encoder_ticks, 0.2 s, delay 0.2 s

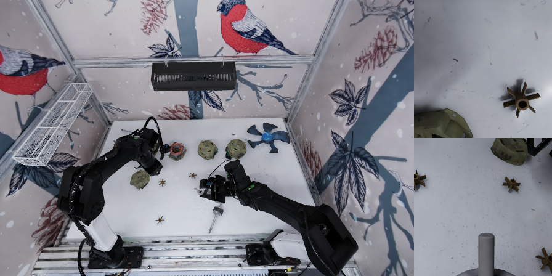R joints 34 72 33 0 -35 -42, 217 -38 132, 19 83 -52, 97 -7 24, 44. L joints -17 102 77 -56 1 26, 343 194 95, 14 -3 -99, -69 -72 -7, 48. Camera -121 -56 880, 64 0 -77, -2 -100 -1
2438,2866,2420,2045,1652,1565,44,1858,3208,2924,1410,2056,2349,48

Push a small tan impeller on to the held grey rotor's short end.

2438,2866,2420,2045,1652,1565,0,1829,3229,2922,1375,2062,2401,48
